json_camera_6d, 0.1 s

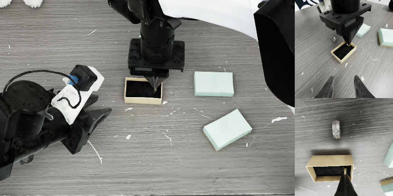R 16 -34 791, -1 56 83, 100 6 -3, 2. L -89 16 716, 63 -29 72, 68 66 -33, 31. Camera 733, 2 -46 -89
{"right": {"position": [0.016, -0.034, 0.791], "rotation": [0.064, -0.827, 0.559, 0.998, 0.059, -0.028], "gripper": 0.002}, "left": {"position": [-0.089, 0.016, 0.716], "rotation": [0.378, -0.692, -0.615, 0.676, 0.660, -0.327], "gripper": 0.031}}

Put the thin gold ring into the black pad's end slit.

{"right": {"position": [0.015, -0.030, 0.796], "rotation": [0.064, -0.826, 0.560, 0.998, 0.059, -0.027], "gripper": 0.000}, "left": {"position": [-0.089, 0.016, 0.716], "rotation": [0.379, -0.692, -0.615, 0.675, 0.661, -0.327], "gripper": 0.032}}
